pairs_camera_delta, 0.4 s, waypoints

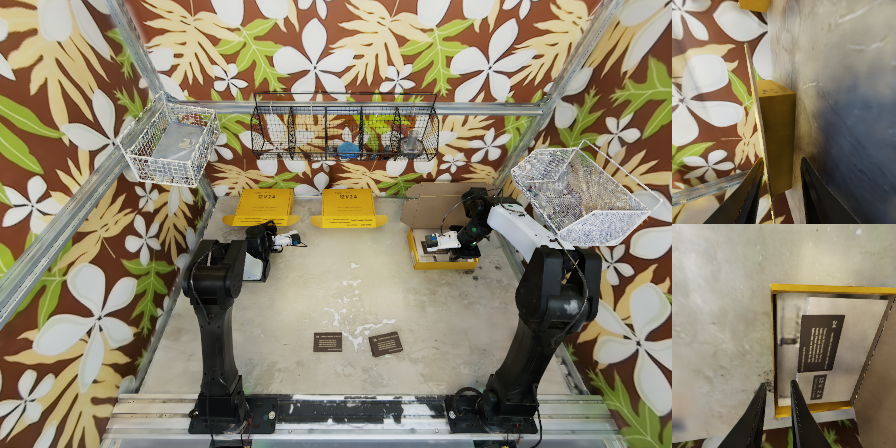R 365 95 842, -10 55 83, -2 -83 55, 22. L -238 13 980, 0 -53 85, -2 85 53, 39. Camera 802, 0 -63 -77

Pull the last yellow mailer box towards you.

R: position x=-1 y=+3 z=+1 rotation rx=-0.8 ry=-0.1 rz=+0.2 grip=+1 | L: position x=+0 y=+8 z=-38 rotation rx=+2.8 ry=+0.4 rz=-0.3 grip=+1
